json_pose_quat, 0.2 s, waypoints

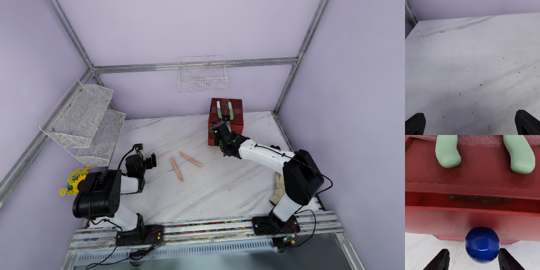R 410 -118 178, 81 -11 -57, -12 -99 2, 48. L 380 326 73, 90 8 -43, 5 -100 -7, 89. Camera -126 19 847, 63 -3 -78, -7 -100 -2
{"right": {"position": [0.410, -0.118, 0.178], "rotation": [0.038, 0.885, -0.048, 0.462], "gripper": 0.048}, "left": {"position": [0.380, 0.326, 0.073], "rotation": [0.043, -0.846, -0.005, -0.531], "gripper": 0.089}}

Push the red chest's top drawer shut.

{"right": {"position": [0.422, -0.126, 0.190], "rotation": [0.035, 0.891, -0.055, 0.450], "gripper": 0.049}, "left": {"position": [0.380, 0.325, 0.073], "rotation": [0.038, -0.848, -0.007, -0.529], "gripper": 0.090}}
